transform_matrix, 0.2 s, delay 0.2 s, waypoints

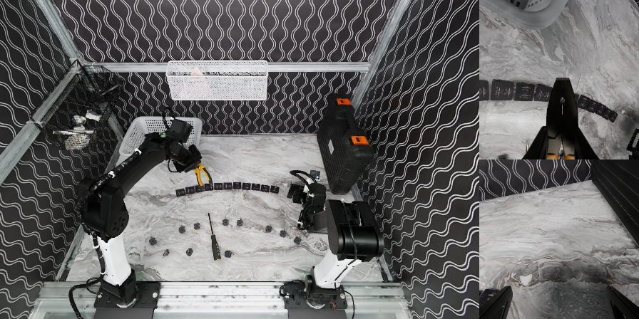R 394 -324 60, 89 -4 -45, -11 -98 -14, 93. L 430 111 160, 35 -29 -89, 39 -82 42, 26. Camera -125 -62 879, 63 0 -78, 0 -100 0
right matrix: 0.435 -0.112 0.894 0.394 -0.177 -0.984 -0.037 -0.324 0.883 -0.142 -0.447 0.060; gripper: 0.093
left matrix: 0.851 0.395 0.346 0.430 0.496 -0.820 -0.286 0.111 0.171 0.415 -0.894 0.160; gripper: 0.026

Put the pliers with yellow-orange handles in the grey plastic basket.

right matrix: 0.434 -0.112 0.894 0.394 -0.177 -0.984 -0.037 -0.324 0.883 -0.142 -0.447 0.060
left matrix: 0.761 0.426 0.488 0.497 0.618 -0.705 -0.349 0.153 0.196 0.567 -0.800 0.189; gripper: 0.009
